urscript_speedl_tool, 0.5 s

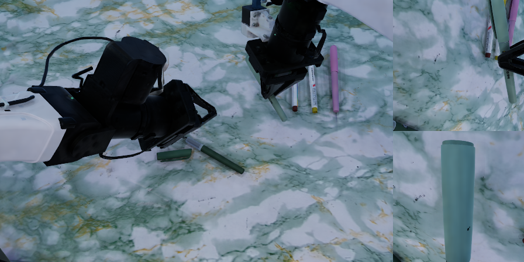R 121 635 440, -14 98 -12, 92 17 36, 10. L 7 612 374, 66 64 39, 67 -74 6, 39. Camera 707, 0 87 50, 100 0 0

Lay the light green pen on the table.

speedl(in_tool([0.075, 0.058, 0.034, -0.19, 0.10, 0.61]), a=5) # right
rq_move(255) # right
speedl(in_tool([-0.005, -0.017, -0.010, 0.16, -0.34, 0.58]), a=5) # left
rq_move(150) # left
